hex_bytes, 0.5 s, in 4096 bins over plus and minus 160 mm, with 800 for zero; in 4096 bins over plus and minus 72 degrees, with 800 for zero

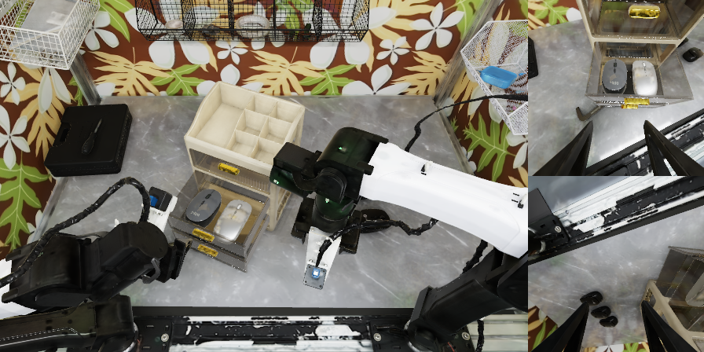R 112 585 279, 3 100 -1, -95 3 32, 66. L -173 587 289, 29 67 68, 92 0 -39, 67. Camera 761, 0 80 60, 100 0 0

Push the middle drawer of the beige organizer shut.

7FC80E7FC8018067FC4FA8259CFA1079A87284C48B
